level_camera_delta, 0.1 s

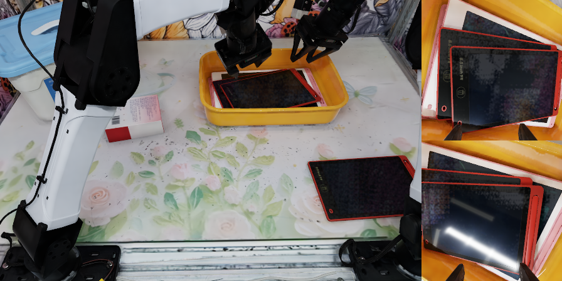R 219 421 646, -36 93 11, 89 30 35, 50. L 76 414 591, 17 91 38, 90 -30 32, 51. Camera 547, -1 75 67, 100 1 0

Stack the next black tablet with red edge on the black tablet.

R517498511508504493499 L485501503503500503499
